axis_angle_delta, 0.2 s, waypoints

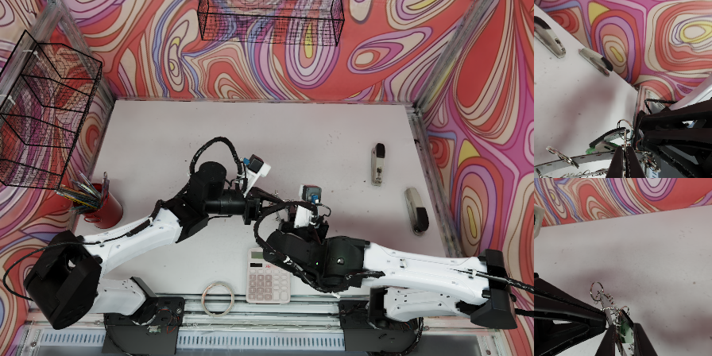R 195 -74 237, 88 13 -45, 6 -98 -19, 13. L 213 -39 223, 7 -97 -22, -75 -20 63, 1. Camera -123 -5 932, 50 0 -87, 1 -100 1

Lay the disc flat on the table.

right position: 0.6 0.6 -0.3; rotation: 0.94 0.31 -0.12 0.8; gripper: 1.3
left gripper: 0.0
